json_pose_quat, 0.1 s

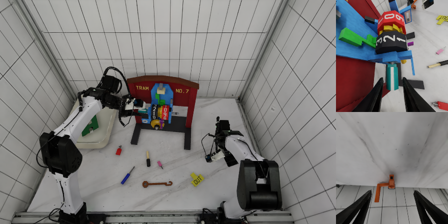R 283 -382 65, 15 -43 -89, 97 24 5, 86. L 442 74 226, 23 -71 -67, -90 11 -43, 39. Camera -120 -62 880, 64 0 -76, 0 -100 0
{"right": {"position": [0.283, -0.382, 0.065], "rotation": [0.195, 0.604, 0.762, -0.125], "gripper": 0.086}, "left": {"position": [0.442, 0.074, 0.226], "rotation": [0.130, 0.544, -0.734, 0.386], "gripper": 0.039}}

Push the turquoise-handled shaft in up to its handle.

{"left": {"position": [0.443, 0.075, 0.227], "rotation": [0.187, 0.510, -0.721, 0.430], "gripper": 0.040}}
